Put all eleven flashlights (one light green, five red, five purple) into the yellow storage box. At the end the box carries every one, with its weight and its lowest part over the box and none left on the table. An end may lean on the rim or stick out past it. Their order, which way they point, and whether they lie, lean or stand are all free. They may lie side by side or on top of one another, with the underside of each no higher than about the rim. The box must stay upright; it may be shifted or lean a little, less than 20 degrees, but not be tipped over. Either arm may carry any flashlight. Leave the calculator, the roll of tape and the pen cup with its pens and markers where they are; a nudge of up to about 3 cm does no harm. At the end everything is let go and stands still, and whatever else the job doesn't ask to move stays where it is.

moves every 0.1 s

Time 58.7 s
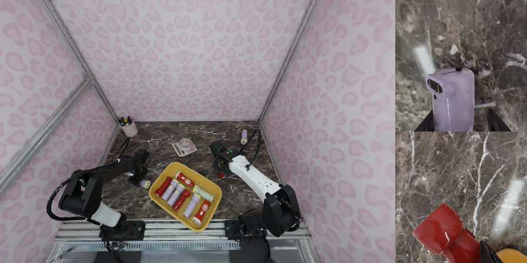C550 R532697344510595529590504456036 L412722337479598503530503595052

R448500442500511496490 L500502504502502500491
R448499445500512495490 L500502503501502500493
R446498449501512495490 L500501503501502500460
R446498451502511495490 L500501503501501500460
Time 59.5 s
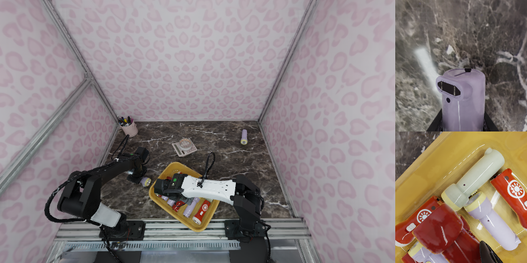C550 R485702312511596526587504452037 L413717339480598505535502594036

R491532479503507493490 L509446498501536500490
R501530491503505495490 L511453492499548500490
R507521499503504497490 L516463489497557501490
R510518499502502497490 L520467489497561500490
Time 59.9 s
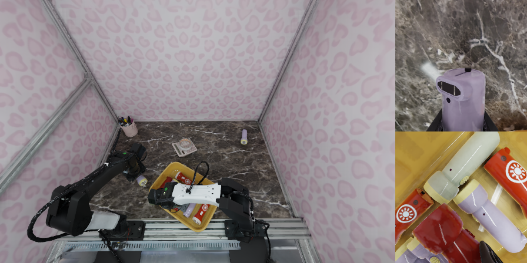C550 R482709309515595529585503447037 L414705337483598514571503571036

R510516497500501496514 L525470491499564499490
R509515495499500496509 L529472493500565498490
R508499495498500497508 L532476492500565497490
R513480498499499495500 L535478492500565497490
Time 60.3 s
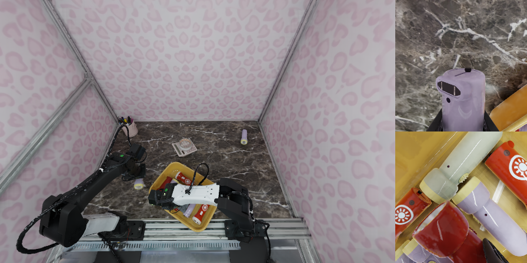C550 R481711309513595529584504447045 L420700334493598517598505517036

R528471514500499495500 L538482492501563496490
R544466530501498494500 L541483492502560495490
R565472548502496493517 L538485493503549495490
R578479558503494491517 L534486494503539494490
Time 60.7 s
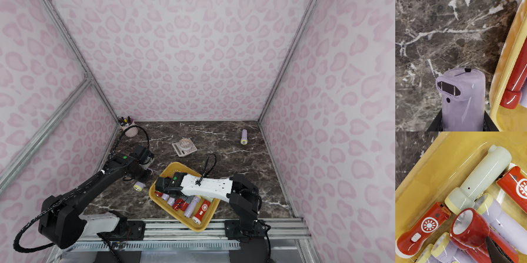C550 R490703319512595528583506444057 L428700331502599515593504463036

R582489560504490489509 L524486498503525494490
R575494561505487489500 L517486500503514494490
R571497561506485490500 L513486502503507494490
R568497562507484490500 L512486502503504494490
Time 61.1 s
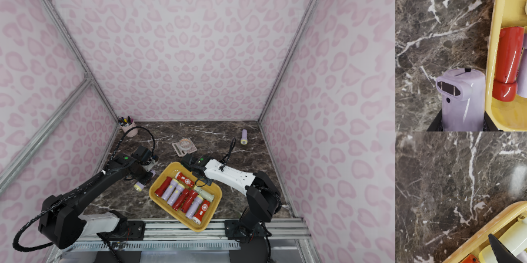C550 R514702340515594531584505446062 L430700330504599514587503450036

R567496562508483490500 L512486503503503494490
R565495562508482491500 L511486503503503494490
R563495563508482491500 L510488502503502495490
R561495563508482491500 L506492500502501497490
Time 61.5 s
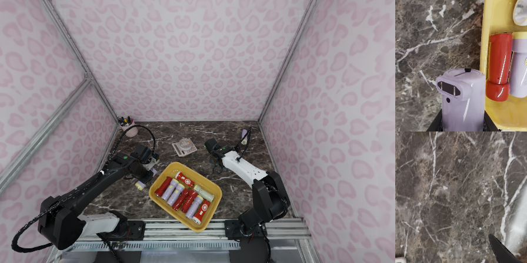C550 R536701361518590540588504452062 L432697330509598516585501448036

R557496562507481493500 L503496499
R555499562506481494500
R553500565505482495500
R551496569507482496500
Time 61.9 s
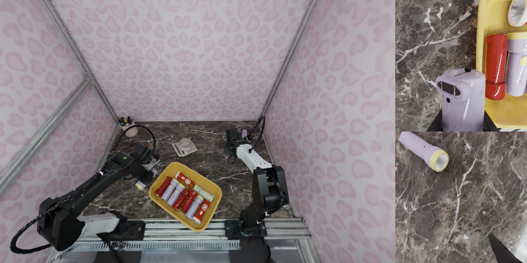C550 R558702381518587545592502461062 L433697330510598516585500447036

R549494571507483496500
R549495570507484497500
R546498566505486497500
R543502560504488498500
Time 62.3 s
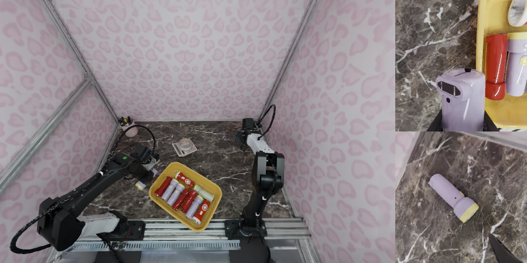C550 R577701403516584553595502469062 L433697330510598516585500447036

R528509545502490498500
R515514532501492499500
R503516517500494500500
R497513512500495500500
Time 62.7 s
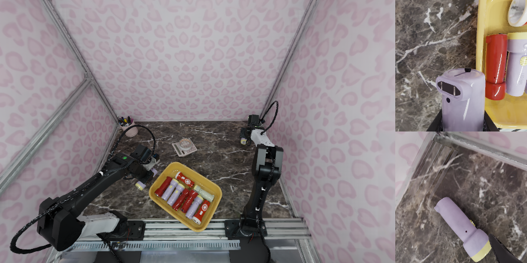C550 R584705413514583554596501473062 L433697330510598516585500447036

R497506507500496500500
R497501506501497500500
R498499505
R497500503
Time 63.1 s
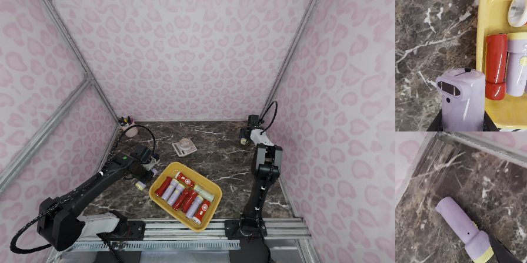C550 R584706414513583554597501474062 L433697330510598516585500448036

R498500503
R497501503
R498501502
R499501501
hold
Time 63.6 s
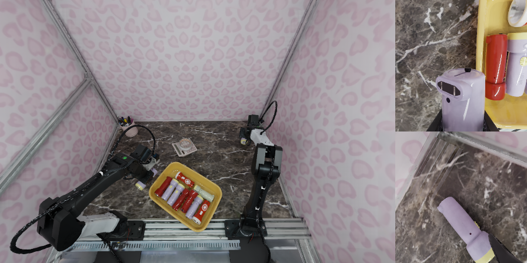C550 R584706414513583555597501475062 L433697330510598516585500448036

hold
hold
R501509505 L513502496
R502516511500499500500 L526504491
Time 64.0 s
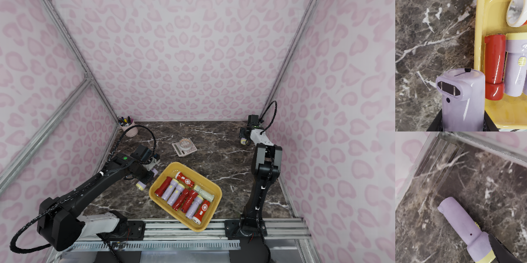C550 R584707415513583555597501476062 L435697329510598516585500447036

R502521514500498500500 L549508482
R502521513 L563512479
R502517513 L573517477500495500490
R503513515 L576520478501492500490
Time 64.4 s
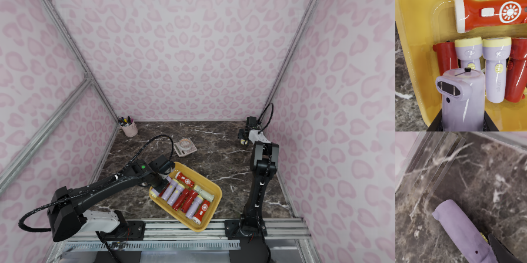C550 R584715419511584554597501477062 L456699319511598514581500441036

R503512516 L566524483502490500490
R503514515 L555527488502490500490
R503515512 L532530497502490500490
R503514511 L515530504502491500490
